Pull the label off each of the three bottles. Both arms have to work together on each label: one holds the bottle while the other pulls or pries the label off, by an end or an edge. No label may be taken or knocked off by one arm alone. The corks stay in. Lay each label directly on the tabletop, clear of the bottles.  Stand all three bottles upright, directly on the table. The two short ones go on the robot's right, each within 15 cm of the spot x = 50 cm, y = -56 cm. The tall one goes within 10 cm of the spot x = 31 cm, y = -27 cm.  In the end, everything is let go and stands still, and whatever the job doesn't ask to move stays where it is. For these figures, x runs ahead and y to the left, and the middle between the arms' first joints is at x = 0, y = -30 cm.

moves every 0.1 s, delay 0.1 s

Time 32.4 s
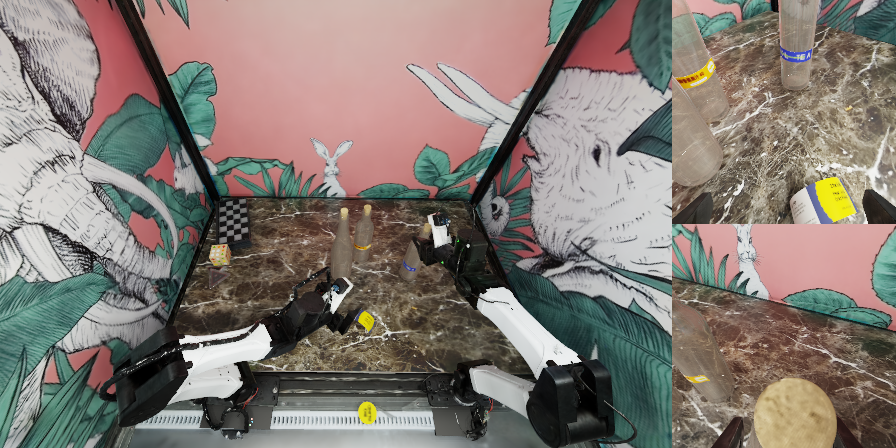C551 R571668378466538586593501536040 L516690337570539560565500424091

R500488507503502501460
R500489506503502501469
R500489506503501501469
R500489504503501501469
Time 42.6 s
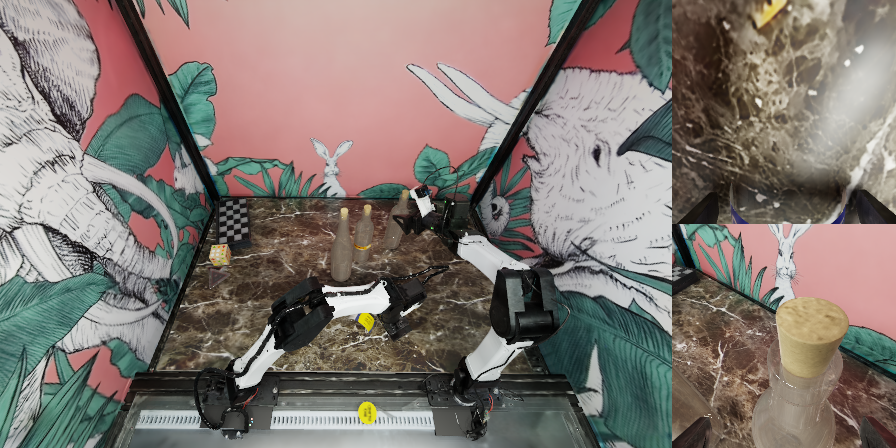C551 R564672405440537571577504564088 L550722331518598509546499411082

R484462449507492504500 L493448489505500491500
R463465448507490504500 L487440480508500484500
R445478458503489502500 L481438470511500477500
R433484469500489500500 L484440467513500473500
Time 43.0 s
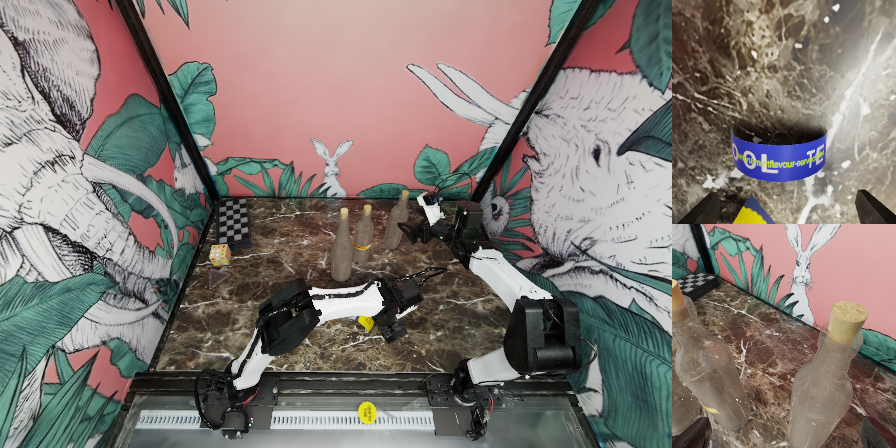C551 R557664390432532566570502571088 L543712324523596512545500411082

R443489486499492498500 L491450473513499472500
R457492499497497497500 L497458479513498473500
R478490508 L505468493510497479500
R492493509499503499500 L509474502507497484500
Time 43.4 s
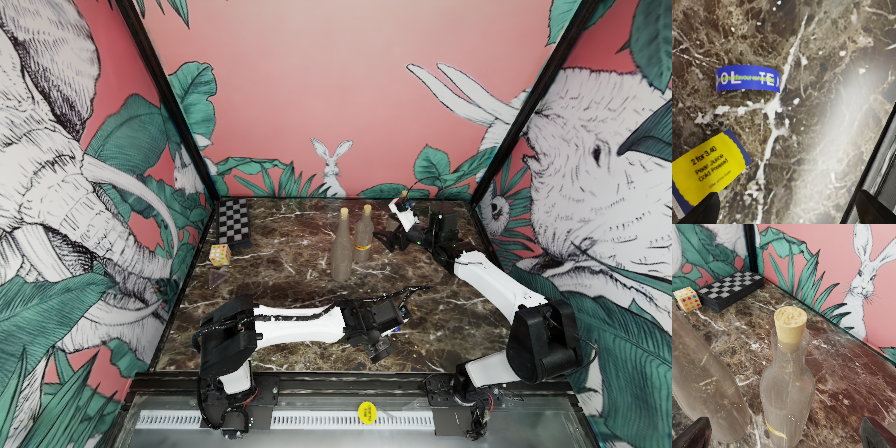C551 R540663385425534557561501579088 L537704314540589520543501410082

R501495505499504500500 L512478507504497488500
R501493503500503500500 L509482506503498491500
R500492503 L506483505502498493500
R500491503 L504484504502499494500
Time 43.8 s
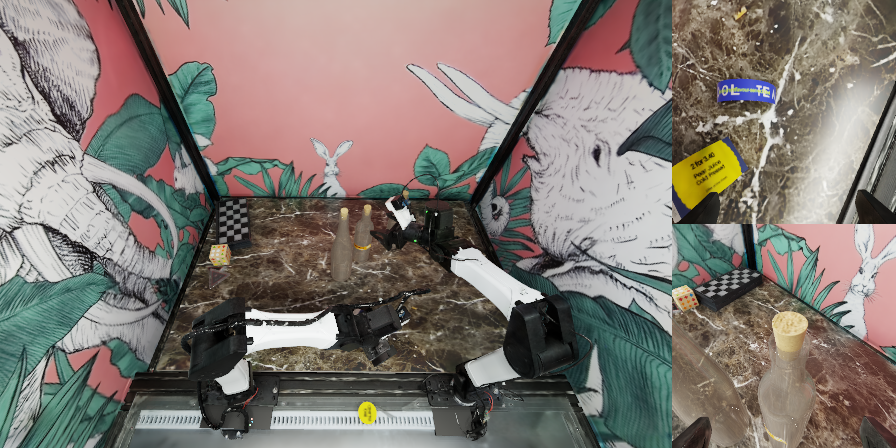C551 R539664386427536558562502578088 L539702314546586523545501411082

R501491503 L503485503502499495500
R500492503 L502488502501499496500
R500495501 L501495502
R499497500
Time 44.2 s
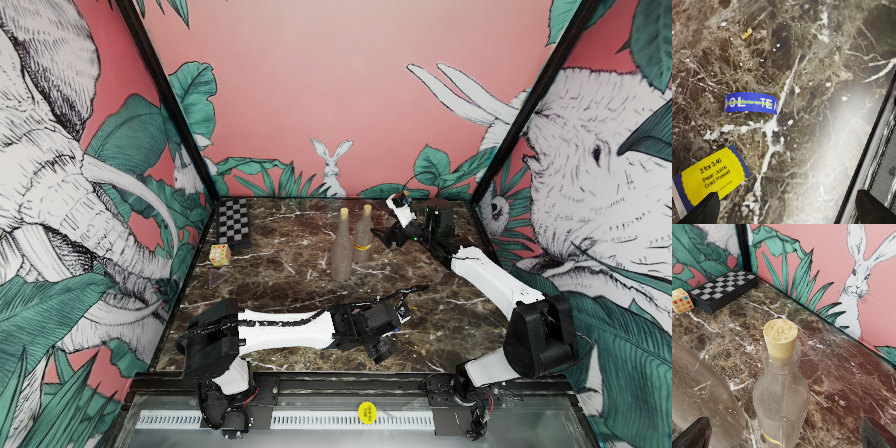C551 R540662387428536559564502577088 L540698314550583525546500411082

R499498499
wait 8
R489499507
R478500515
R470505523
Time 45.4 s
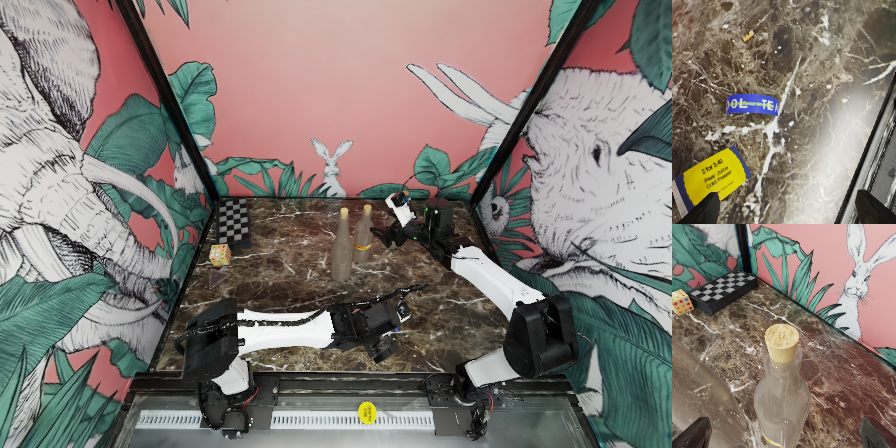C551 R536660387427535559563501578088 L540698314550583526546500411082

R470515528
R478518525
R485514522
R492506515501503501460
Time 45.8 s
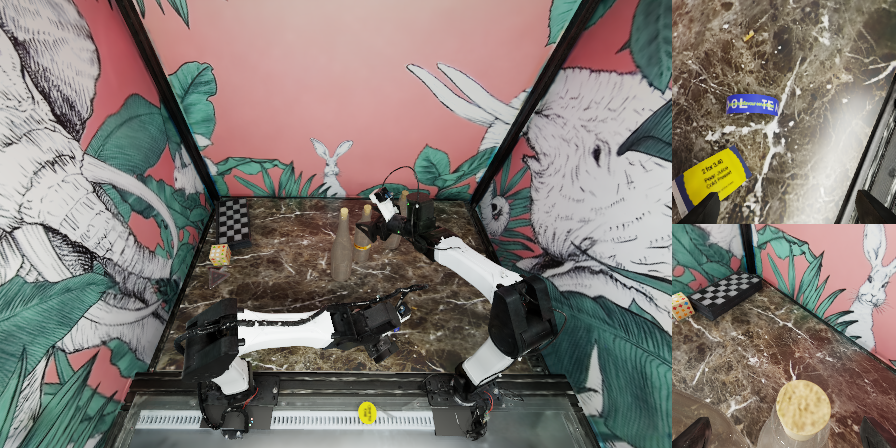C551 R527665393427537557562502578088 L540698314550583526546500411082

R497501511502502501460
R499501508502502501460
R500502507501501501460
R500503507501501501460
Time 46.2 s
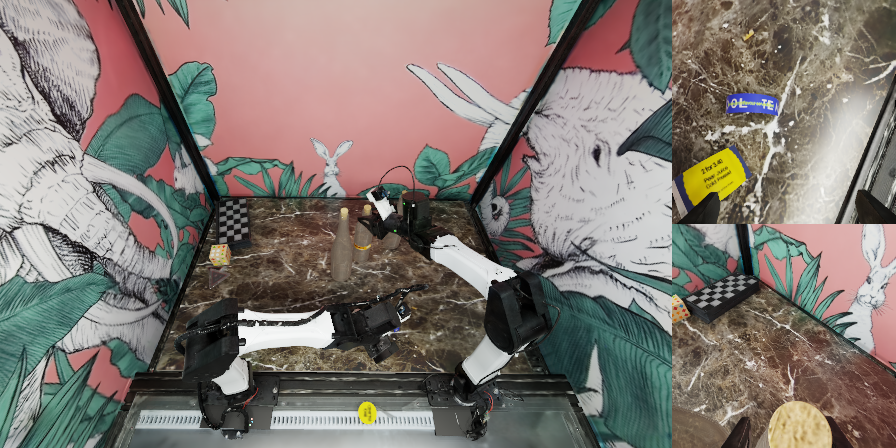C551 R527664395427536559563502577029 L540698314550583525546500411082

R499503506501501500471
R500503505501501500471
R500503504500501500471
R503495502 L501496507504496493500
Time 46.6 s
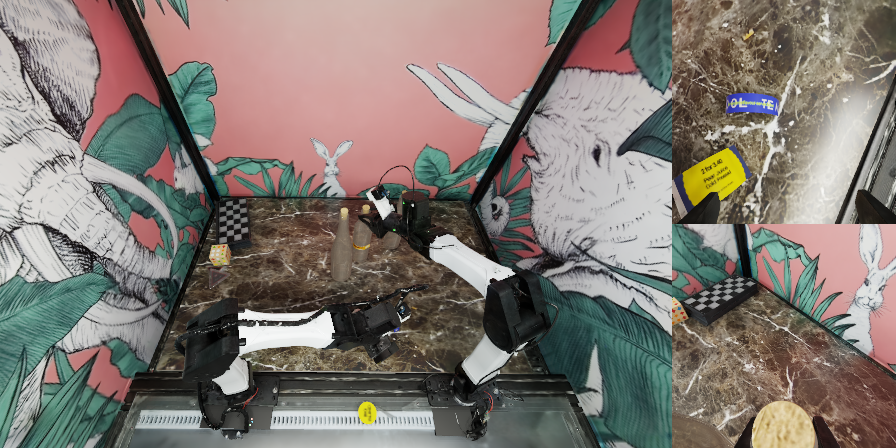C551 R526664396427535559564502577029 L540698314550583525546500411082

R505486500500502499490 L502492515509493485500
R515476492500509499490 L503487527513489479500
R525465483501515499490 L506474537517486473500
R540457469502523500490 L514460546520485469500
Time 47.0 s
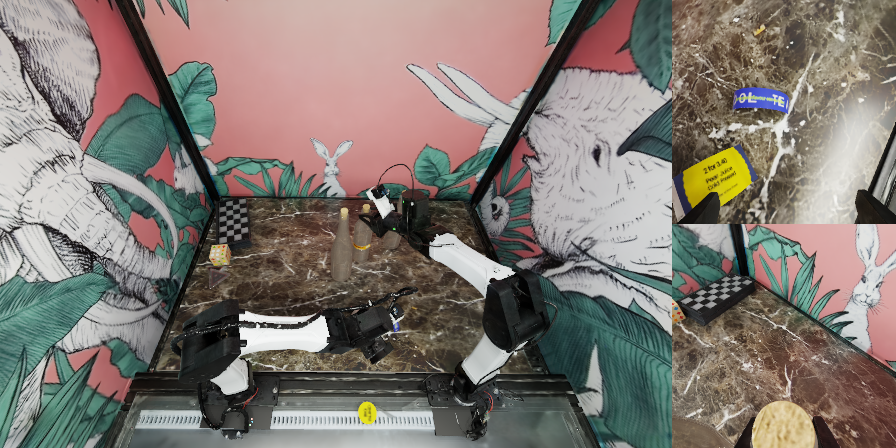C551 R529664396432539562568503573029 L538702319555576534552501414082

R551450456504527501490 L516455549521485468500
R555449451506528503490 L515454550523485468500
R557452452507528503490 L513454549524486469500
R552464461507526503490 L511457548525486471500
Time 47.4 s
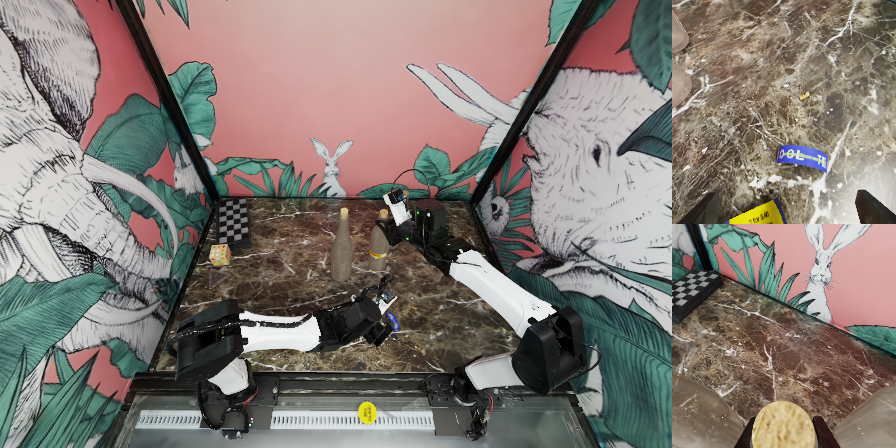C551 R541656383448541575582502557029 L541696331565556552563500422082

R545476468505525502490 L509460547526486473500
R530485481504518502490 L507461545527486474500
R518487490504511502490 L505458543528486475500
R511485496505507503490 L503457537528485475500
